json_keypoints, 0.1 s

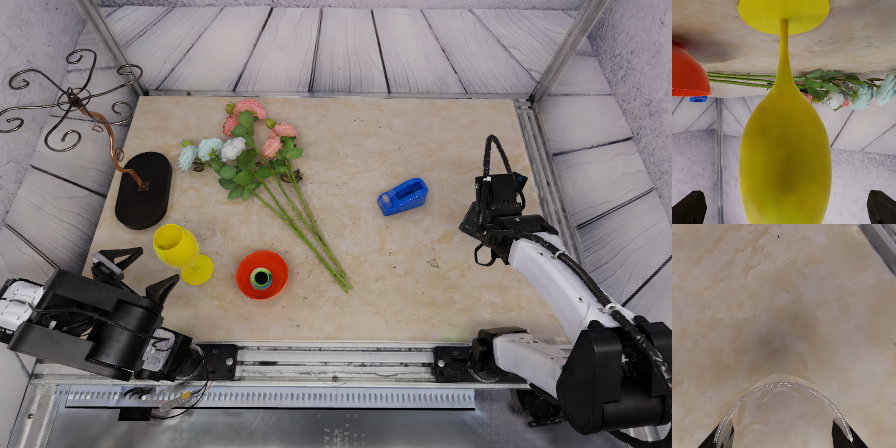R 279 -329 95, 50 -28 -82, -50 -86 -2, 59. L 159 353 141, 75 -51 -43, 56 83 -1, 94. Camera -110 -1 846, 46 0 -89, 1 -100 0
{"right": {"points": [219.1, -296.1, 193.3, 299.3, -295.3, 95.6, 259.4, -363.6, 94.4]}, "left": {"points": [68.8, 413.8, 191.9, 190.5, 400.4, 140.3, 126.7, 305.7, 140.9]}}

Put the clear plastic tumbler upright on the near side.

{"right": {"points": [158.5, -273.1, 178.3, 223.3, -293.9, 77.6, 202.9, -325.6, 78.1]}, "left": {"points": [68.7, 413.7, 191.9, 190.6, 400.5, 140.1, 126.4, 305.1, 140.9]}}
